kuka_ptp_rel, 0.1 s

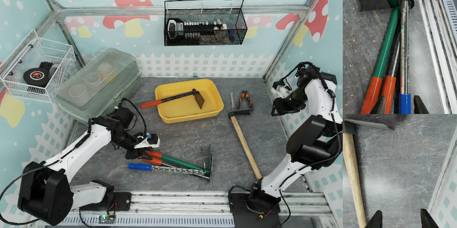R joints -24 105 99 -77 -6 -35, 345 -440 173, 16 3 -99, 19 -98 0, 41. L joints -20 71 48 -60 42 72, 159 126 130, -15 -67 -73, -99 9 11, 32. Camera -123 35 829, 57 0 -82, 1 -100 0

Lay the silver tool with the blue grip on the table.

L: PTP_REL {A1 -0.10, A2 -0.15, A3 -0.11, A4 0.33, A5 0.01, A6 -0.29}
